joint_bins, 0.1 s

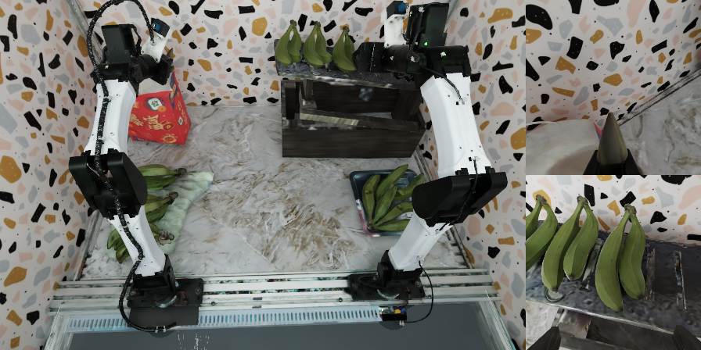R joints 2 101 123 -52 -10 3, 479 -252 414, 85 21 -49, 17 -98 -12, 83. L joints 5 111 118 -34 21 29, 558 295 359, 86 -29 -42, -43 -86 -28, 15. Camera -179 46 851, 56 -2 -83, -3 -100 0

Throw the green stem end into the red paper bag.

128 128 128 128 128 128 225 132 133 131 135 122 113 28
